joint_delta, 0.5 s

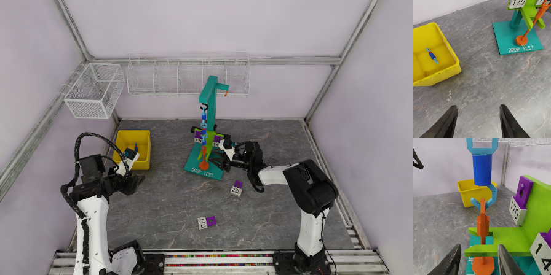R joints 26 114 55 49 -45 -7, 392 20 146, 32 94 -13, 95 -32 -2, 44. L joints 22 57 53 -51 32 39, 265 314 204, 64 -31 -70, -45 -89 -2, 53. Camera -102 56 877, 63 -1 -77, -1 -100 1

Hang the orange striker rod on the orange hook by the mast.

R493500502529492515501 L500500500500500500499
